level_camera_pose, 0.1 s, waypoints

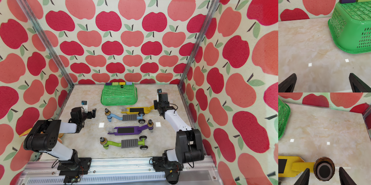R 176 733 540, 3 65 76, 99 -12 7, 47. L -391 815 519, 6 45 89, 100 2 -8, 89. Camera 879, 2 75 66, 100 -2 0
R544683385503565576599488507047 L402704380506545589600502492089

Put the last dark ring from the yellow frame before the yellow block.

R544683385502565576599488508047
